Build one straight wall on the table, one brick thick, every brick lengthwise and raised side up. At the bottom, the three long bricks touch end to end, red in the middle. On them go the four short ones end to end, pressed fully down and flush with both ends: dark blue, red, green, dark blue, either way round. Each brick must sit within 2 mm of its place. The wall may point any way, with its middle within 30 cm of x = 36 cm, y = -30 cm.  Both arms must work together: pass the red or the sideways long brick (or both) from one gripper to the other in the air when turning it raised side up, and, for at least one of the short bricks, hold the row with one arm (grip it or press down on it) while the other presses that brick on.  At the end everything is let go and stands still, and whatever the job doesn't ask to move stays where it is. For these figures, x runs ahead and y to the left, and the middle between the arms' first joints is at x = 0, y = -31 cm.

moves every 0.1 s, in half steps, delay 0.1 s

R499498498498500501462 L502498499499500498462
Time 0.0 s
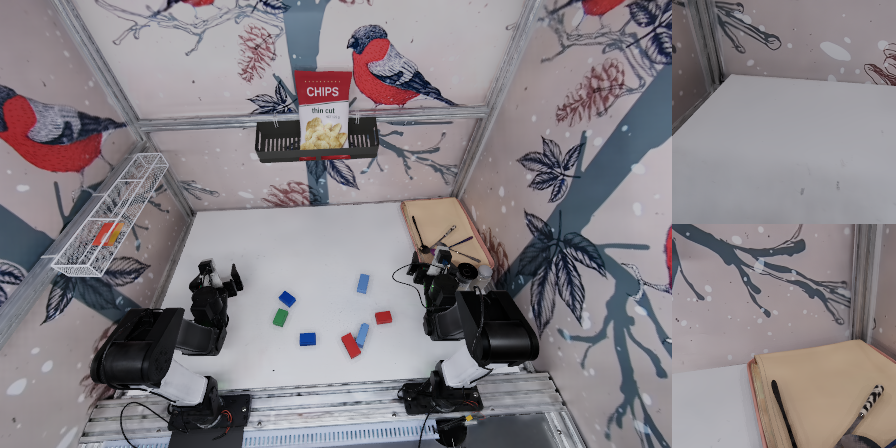C549 R575687380513509599599509486089 L404689369472514595596504528090

R497498497498498501462 L506496498499502498462
R491492492494496502479 L510490494495504497480
R485486489491494505500 L518484490492506494500
R479484481487490509500 L528480484488510489500
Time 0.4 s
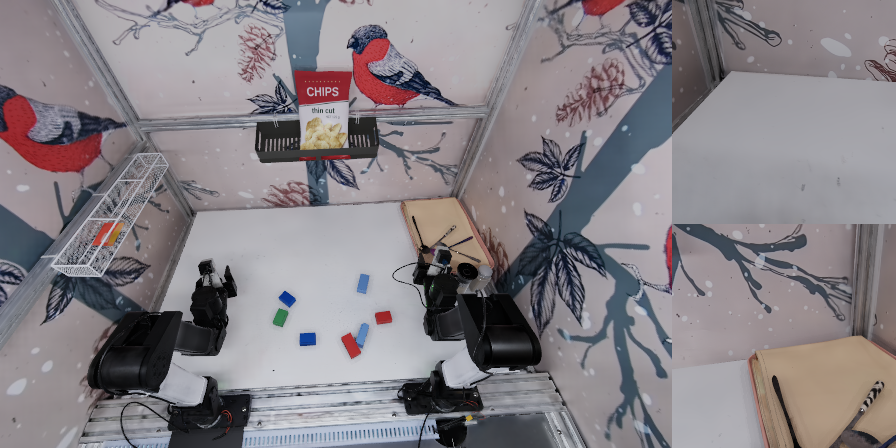C549 R574687379512511599599509487052 L404688368472516595596504528053

R472490477481488511500 L537484481481514487500
R465500475474486512500 L543492476474516485500
R461502473468484512500 L544494475469516485500
R460500471464484513500 L549498468463518484500
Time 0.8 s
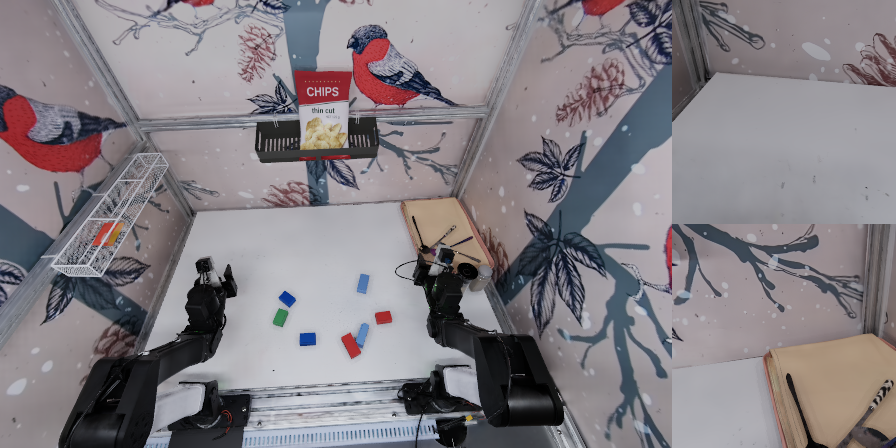C549 R571682375507516599599511491052 L409682365478520596598500522053

R458500467462484514500 L551500464460518484500
R455502460458484512500 L556500457454518484500
R452504454454484514500 L559498452452518484500
R450500445451484511500 L564492442449516486500
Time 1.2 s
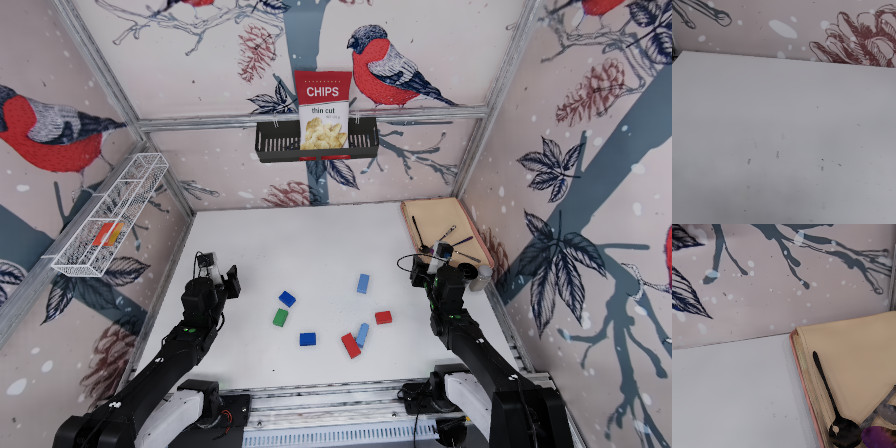C549 R565678370498528596599515497052 L417676361489533594599496513053

R448494439448484510500 L564486434446516486500
R444490429446484507500 L568482426441516490500
R443488422441486506500 L566478417438514493500
R440484412438486501500 L569474409436512497500
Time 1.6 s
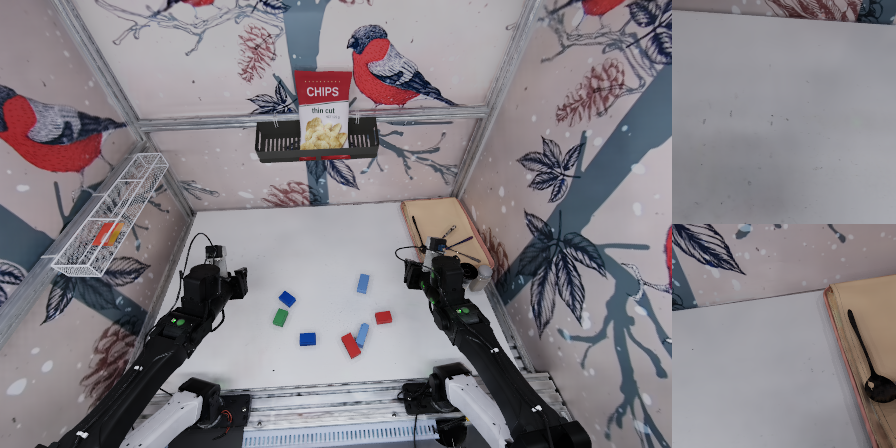C549 R555673363487547587598519504052 L429669354502552585600491503053

R442480405436488497500 L568476402434510504500
R445478397434492488500 L560474398434504512500
R450478393433494481500 L553468396436502518500
R457476389435498471500 L534472405446496523500
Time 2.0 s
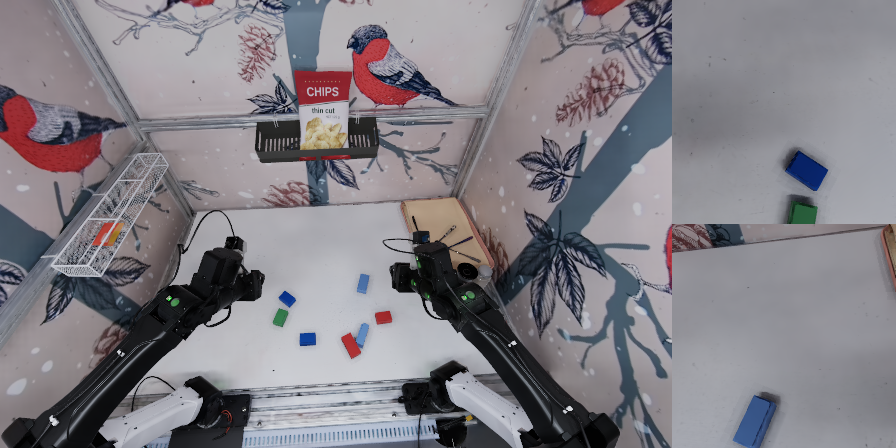C549 R541665351476568570597522513052 L446660343513573567599489492053

R466472390439500466500 L516476412453492525500
R482474399449504462500 L494488431466490524500
R497474410460508463500 L484492448474490522500
R515484432474512467500 L473498465486490517500
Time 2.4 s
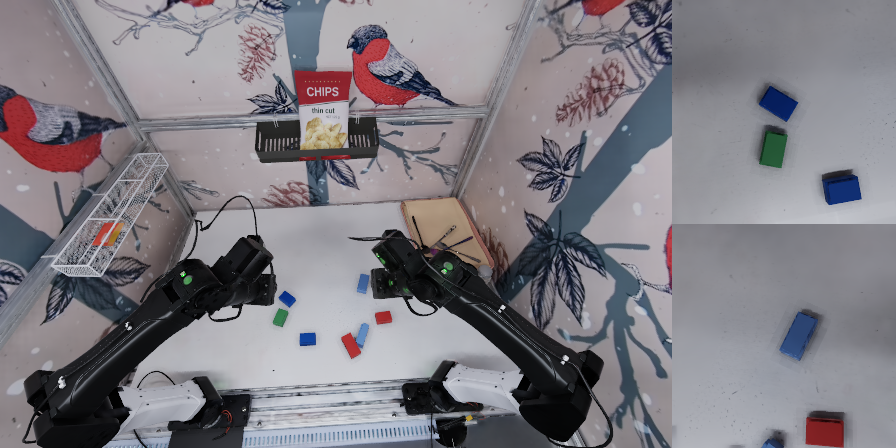C549 R528659337480587545598513517052 L455655333509586550599495490053

R522488449484512472500 L473496478492492512500
R531492471490512479500 L475496487498492510500
R528492486497510487500 L481492493499494508500
R524492495499508490500 L483492496501494507500
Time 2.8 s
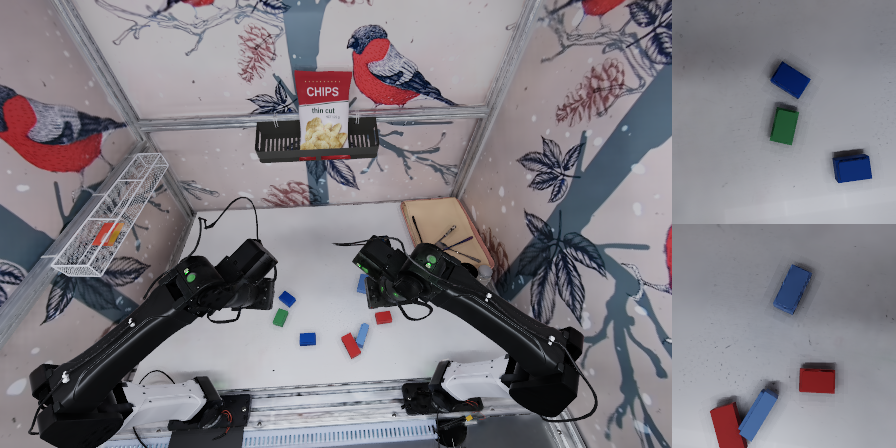C549 R528658329491593536599504515052 L453655330505589545600499492053

R520490499502506493500 L486490496501496504500
R516490500503506495500 L489494496
R513490502503504495500 L493496498
R510492502503504495500 L496498498
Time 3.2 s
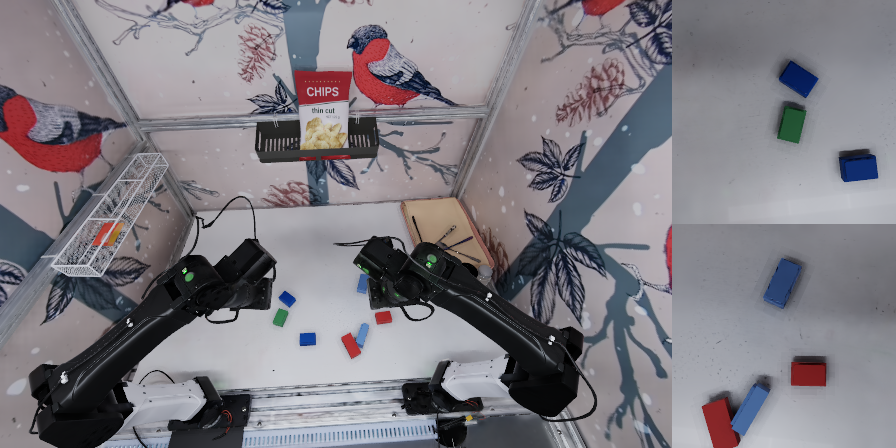C549 R529658328493593536599502513052 L452654330502589546600500494053

R506496500
hold
hold
hold
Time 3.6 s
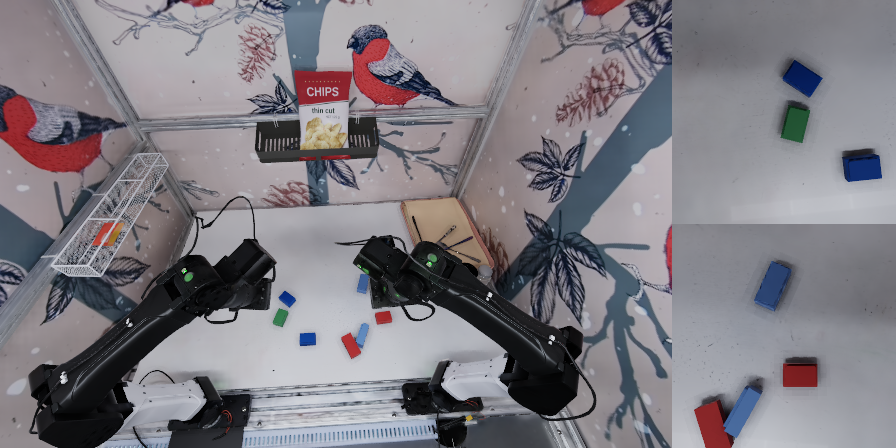C549 R530657329496593537599500511052 L451654329501589546600501495053

hold
hold
R496504498499492498537
R493508498497486497537
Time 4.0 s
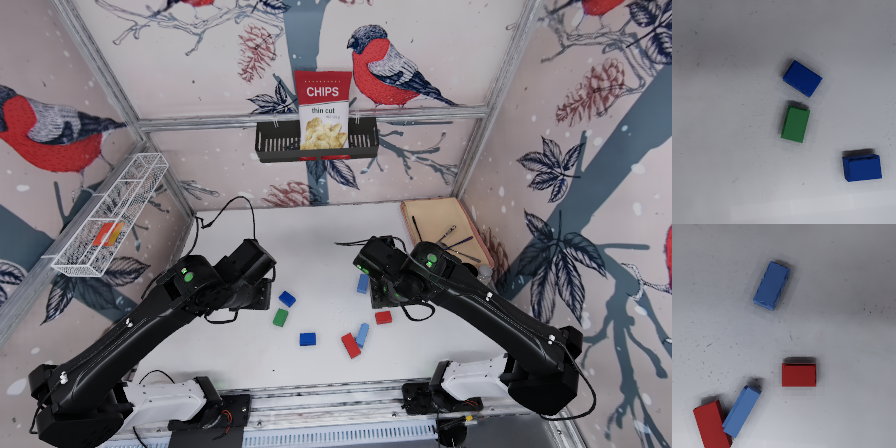C549 R530657328496593537599500511060 L451654329501589546600501495053

R485524495494468490520
R479538491491450484500
R469562485486424475500
R462578480482406470500
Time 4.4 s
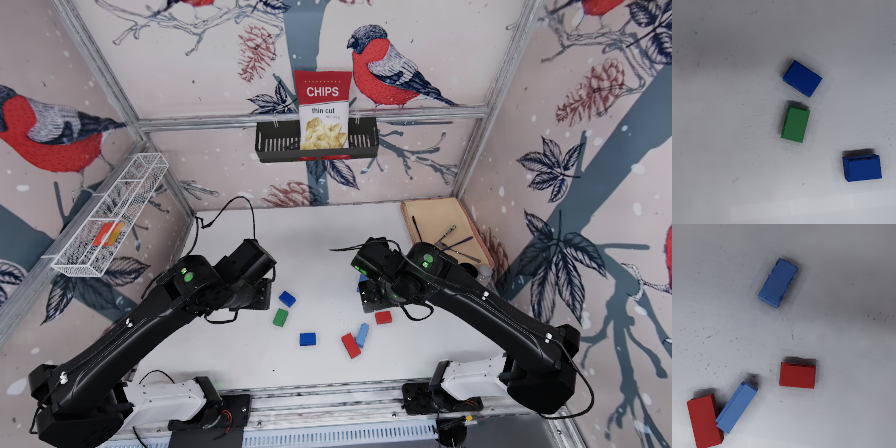C549 R530660328497593535597494524088 L451654329501589546600501495053

R452586478480392470500
R448588476479384473500
R448586476478378477500
R447586475476376478500
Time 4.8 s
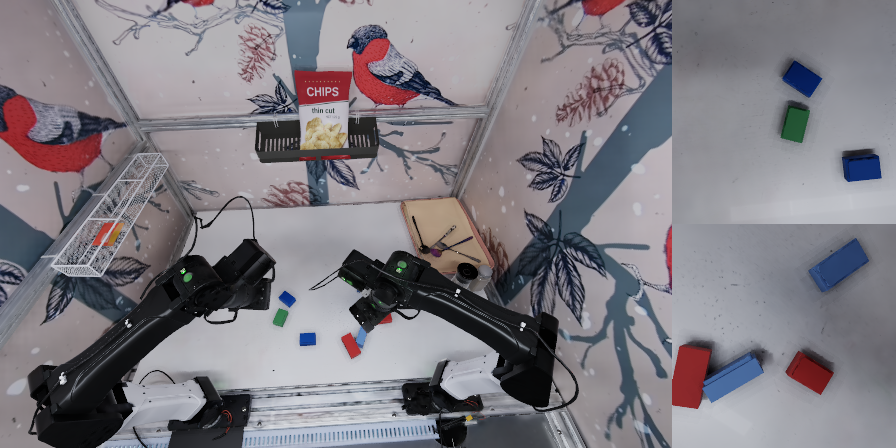C549 R525671326499597525573484567088 L451654329502589546600501495053

R447586475476374481500
R447588472476372484500
R450588469474374488500
R453586470474374491500
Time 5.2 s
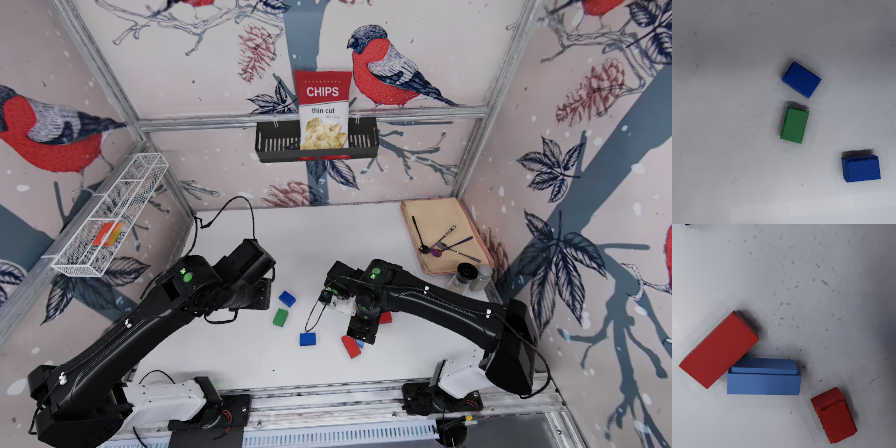C549 R518684324501599514522486597088 L451654329502589546600501495053

R458576470475388495500
R464568470476400500500
R474550473480424501500
R482538476481442503500
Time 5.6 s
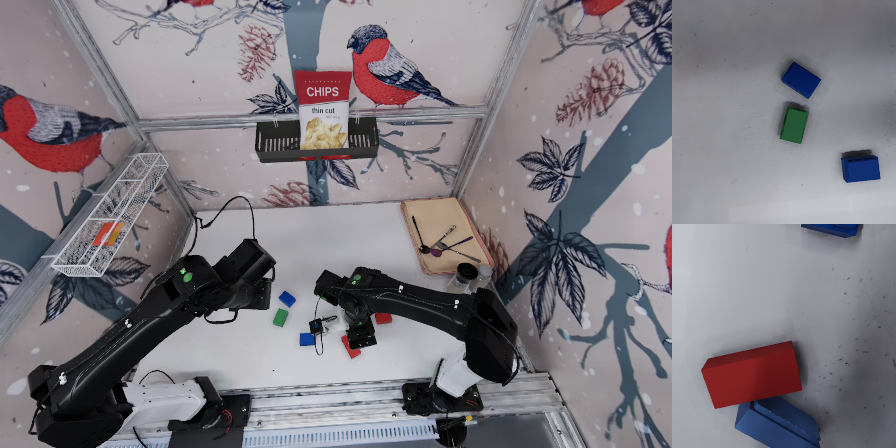C549 R512694323501600505472495596088 L451654329502589546600501495053

R489526478486464502500
R496520480487478500500
R501516480487486500500
R503516479487490500500
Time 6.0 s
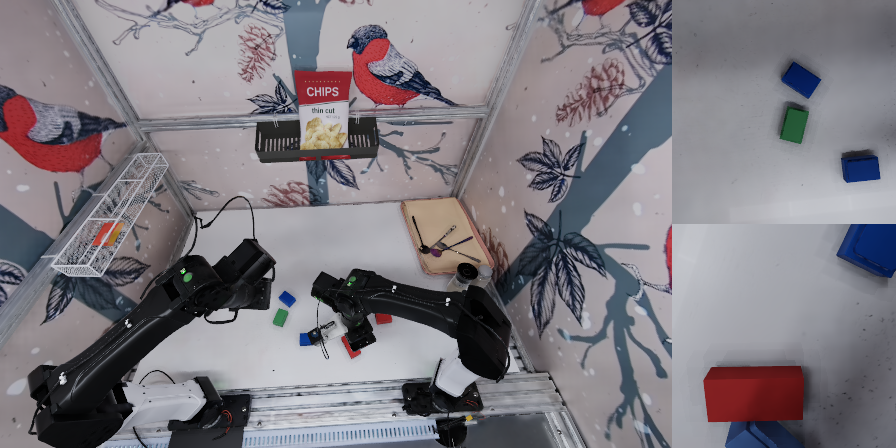C549 R510697323500600503457497590088 L451654329502589546600501495053

R504514480487492500500
R506514479489494499500
R506512482490496501500
R504508489494498500500
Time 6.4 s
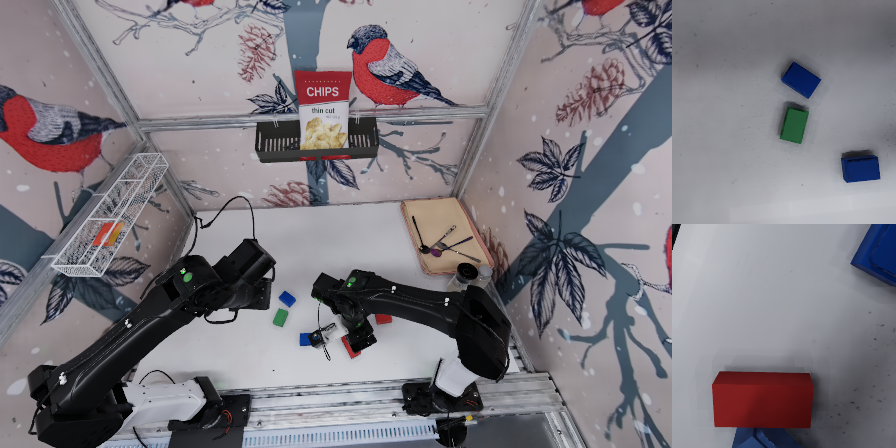C549 R510698321500600501454499589088 L451654329502589546600501495053

R502504493
hold
hold
hold
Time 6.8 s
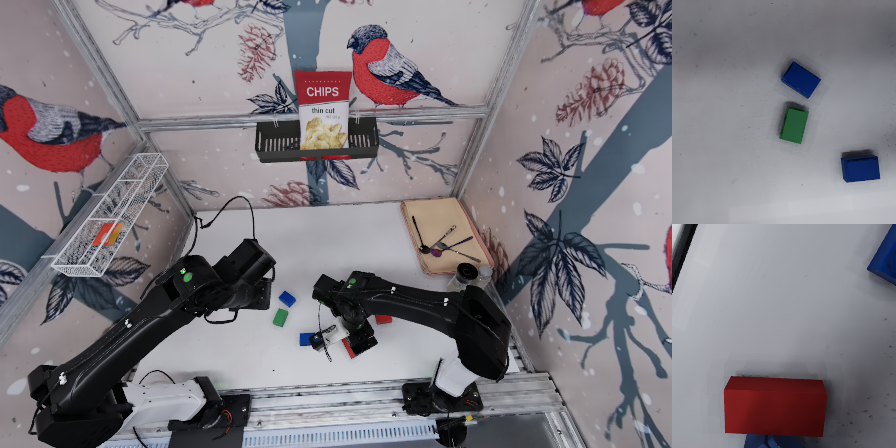C549 R510699320500600498453501588088 L451654329502589546600501494053

R500504500
R500508500
R500518497
R499526496
R496534495
R495538497
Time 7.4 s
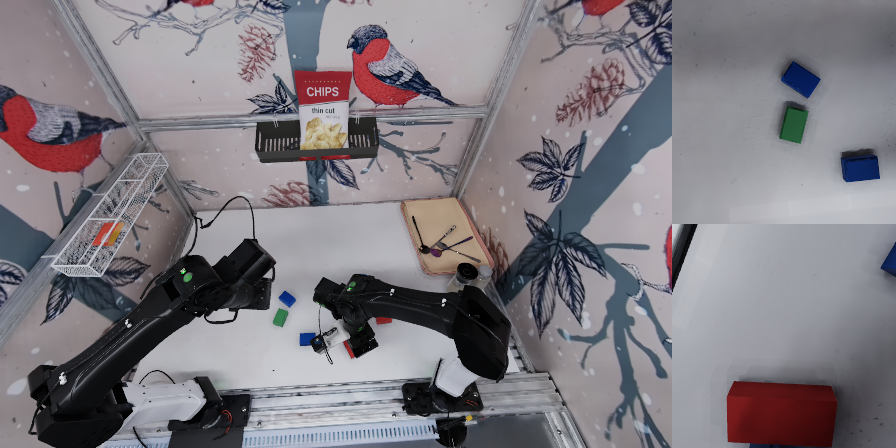C549 R511701319500600498453502588088 L451654329502589546600501494053

R493542498
R493542501
R490540504
R490538506503504503500
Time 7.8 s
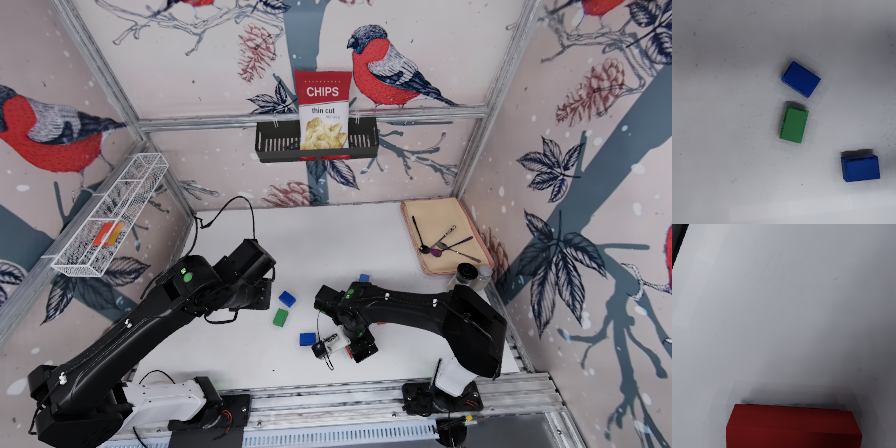C549 R511708318501600497452503588088 L451654329502589546600501494053

R491532505503504503500
R491530505503504503500
R491524505503504503500
R493520504
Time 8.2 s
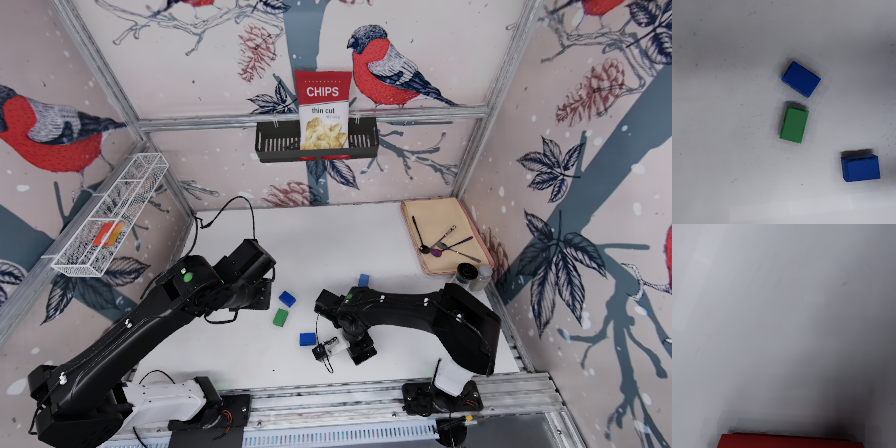C549 R511714318501600498452502588088 L451654329502589546600501494053

R495514504
R495510504
R497508503
R497506503
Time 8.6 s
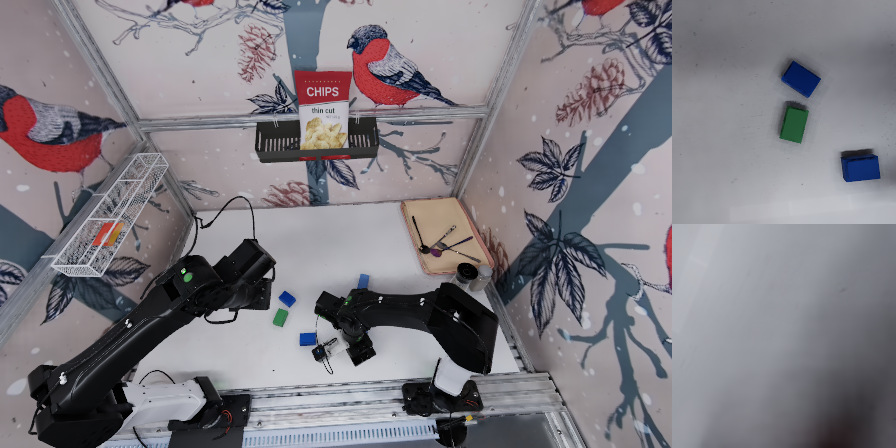C549 R510716318500600498452501588088 L451654329502589546600501494053

R500504500
hold
hold
hold
R501502502500504500464 L505498503499502496515
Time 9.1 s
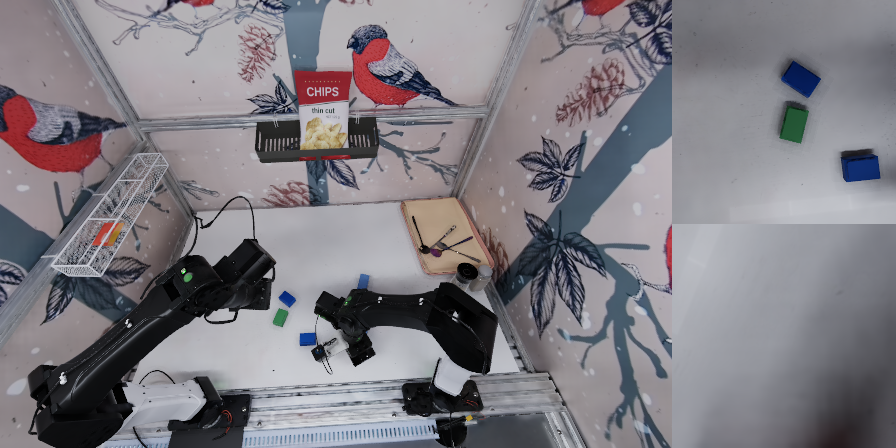C549 R510716318499600498452501588088 L451654329502589546600501494053

R501502502500504500464 L512498505498504491515
R500502500500502500480 L532496512498514476509
R500500500500502500490 L548494522497522463500
R501500502500500500490 L571484534504538444500
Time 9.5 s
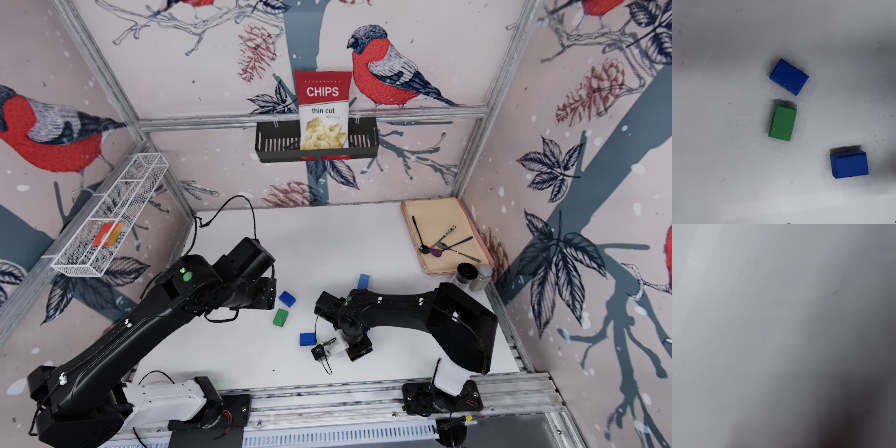C549 R510716318499600499453501588063 L454654330508589544600495492067

R501502502499500498490 L595472542512552431500
R501494502 L607460545528566423500
R500488500 L616446545541574419500
R500470500 L601438532557580422500
